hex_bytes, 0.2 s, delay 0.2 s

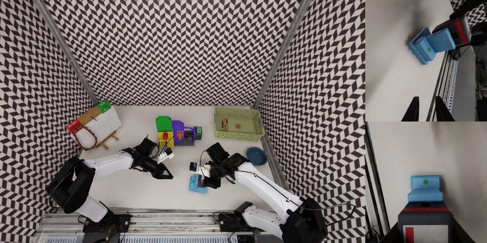R 102 772 277, -39 92 7, 19 1 98, 54. L -65 787 296, 79 57 -24, 34 -72 -60, 20. Camera 878, 0 78 63, 100 0 0

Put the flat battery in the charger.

7E68068458008008007A6800800800800800800C98
